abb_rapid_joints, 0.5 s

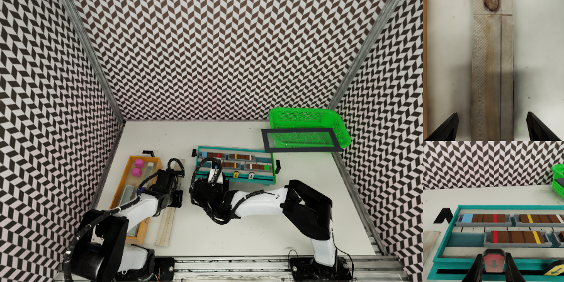R joints 65 116 71 5 65 37, 328 53 138, 96 -8 -28, -8 -100 1, 21. L joints -16 76 27 -13 -5 -10, 268 246 26, 46 -4 -88, -9 -100 0, 69. Camera -129 80 883, 63 -1 -77, -1 -100 1
T_ROB_R: MoveAbsJ [65.3,115.9,70.6,5.1,65.2,37.2], vmax, fine, tool0;
T_ROB_R: g_MoveTo 20.9;
T_ROB_L: MoveAbsJ [-15.6,75.6,26.8,-13.1,-4.9,-10.1], vmax, fine, tool0;
T_ROB_L: g_MoveTo 69.2;

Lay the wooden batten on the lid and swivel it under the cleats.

T_ROB_R: MoveAbsJ [65.3,115.9,70.5,5.1,65.2,37.2], vmax, fine, tool0;
T_ROB_R: g_MoveTo 8.2;
T_ROB_L: MoveAbsJ [-15.3,78.2,25.9,-9.3,-4.4,-9.3], vmax, fine, tool0;
T_ROB_L: g_MoveTo 70.0;
